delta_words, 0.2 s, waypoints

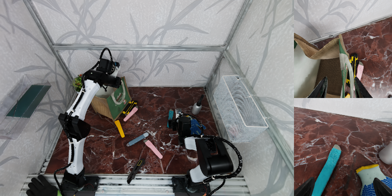R 214 848 501, 1 48 87, 99 -13 6, 95. L -190 654 653, 22 77 60, 94 0 -34, 43. Camera 929, 0 78 63, 100 0 0

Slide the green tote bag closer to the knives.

L right 2 down 31 tipnear 4 tipleft 1 close 1
